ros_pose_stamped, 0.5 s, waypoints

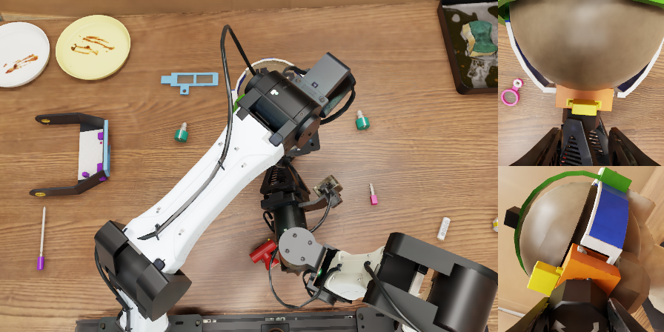R 294 -13 159, 100 9 0, 3 -41 -91, 36. L 308 -10 233, 30 1 -96, 10 -99 2, 31. Camera 36 34 888, 33 1 -94, -3 -100 -3
right_pose: {position: {x: 0.2943, y: -0.0134, z: 0.1591}, orientation: {x: -0.611, y: 0.358, z: -0.574, w: 0.411}}
right_gripper: {position: 0.0360}
left_pose: {position: {x: 0.3084, y: -0.0103, z: 0.2326}, orientation: {x: 0.987, y: 0.052, z: 0.150, w: 0.003}}
left_gripper: {position: 0.0313}

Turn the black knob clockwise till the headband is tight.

right_pose: {position: {x: 0.2938, y: -0.0131, z: 0.1599}, orientation: {x: -0.545, y: 0.452, z: -0.500, w: 0.499}}
right_gripper: {position: 0.0252}
left_pose: {position: {x: 0.3086, y: -0.0105, z: 0.2327}, orientation: {x: 0.987, y: 0.052, z: 0.150, w: 0.003}}
left_gripper: {position: 0.0322}
